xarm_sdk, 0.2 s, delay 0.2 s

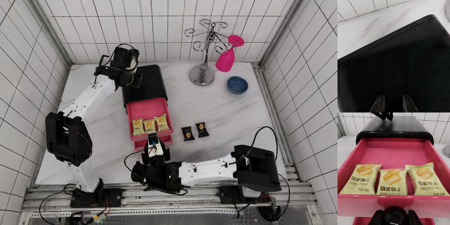R 192 69 157, 95 17 -27, 18 -98 0, 30. L 469 148 201, 60 -19 -78, -31 -95 0, 23. Camera -109 22 884, 50 -2 -86, -3 -100 1
right.set_servo_cartesian([192.4, 69.4, 157.5, -179.7, -74.3, 10.1])
right.set_gripper_position(279)
left.set_servo_cartesian([469.1, 148.5, 200.6, 180.0, -39.0, -18.0])
left.set_gripper_position(208)

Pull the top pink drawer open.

right.set_servo_cartesian([192.2, 68.4, 157.3, -181.3, -74.2, 11.6])
right.set_gripper_position(406)
left.set_servo_cartesian([463.7, 148.6, 178.0, 179.8, -35.3, -18.4])
left.set_gripper_position(199)
